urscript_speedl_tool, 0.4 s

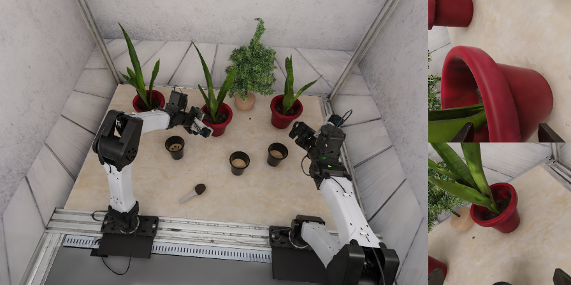R 344 656 477, 9 43 90, 84 45 -30, 95. L -21 777 609, 74 60 30, -41 76 -50, 54. Camera 881, 1 84 55, 100 -1 0

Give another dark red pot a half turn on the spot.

speedl(in_tool([0.000, 0.000, 0.000, 0.00, 0.00, 0.00]), a=5) # right
rq_move(1) # right
speedl(in_tool([0.000, 0.000, 0.000, 0.01, 0.00, -0.02]), a=5) # left
rq_move(112) # left
